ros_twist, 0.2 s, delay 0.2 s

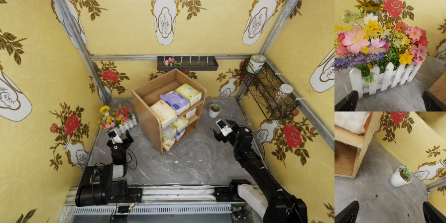R 333 -264 194, 91 25 -32, 39 -76 52, 89. L 323 359 125, 95 26 -15, 29 -94 20, 89. Camera -128 58 902, 63 0 -77, -1 -100 -1

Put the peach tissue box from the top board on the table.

right_twist: {linear: {x: -0.057, y: 0.104, z: 0.111}, angular: {x: -0.45, y: -0.28, z: 0.42}}
right_gripper: {position: 0.089}
left_twist: {linear: {x: 0.000, y: 0.000, z: 0.000}, angular: {x: 0.00, y: 0.00, z: 0.00}}
left_gripper: {position: 0.089}
